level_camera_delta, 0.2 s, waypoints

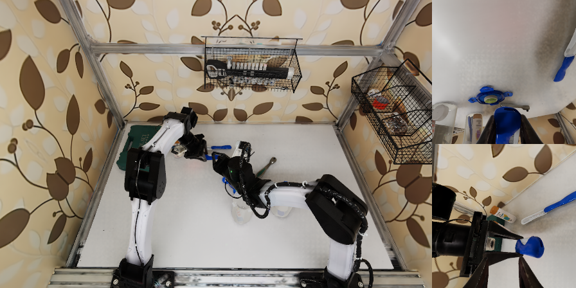R 6 715 534, -46 26 85, 60 80 8, 32. L -47 781 582, 46 89 3, 18 -13 98, 27. Camera 885, 0 77 64, 100 0 0

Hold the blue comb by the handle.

R505489512506503501501 L499452496492478483489
